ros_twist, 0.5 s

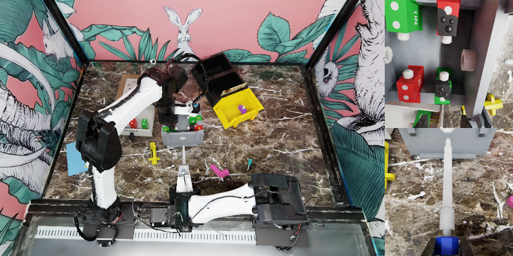R 108 38 72, 76 6 -65, 7 -100 0, 21. L 324 101 131, 0 -3 -100, -99 -13 1, 31. Camera -97 6 875, 47 1 -88, 2 -100 0

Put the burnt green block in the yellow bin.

right_twist: {linear: {x: 0.000, y: 0.000, z: 0.000}, angular: {x: 0.00, y: 0.00, z: 0.00}}
right_gripper: {position: 0.000}
left_twist: {linear: {x: 0.001, y: -0.001, z: -0.006}, angular: {x: 0.01, y: -0.01, z: -0.05}}
left_gripper: {position: 0.031}
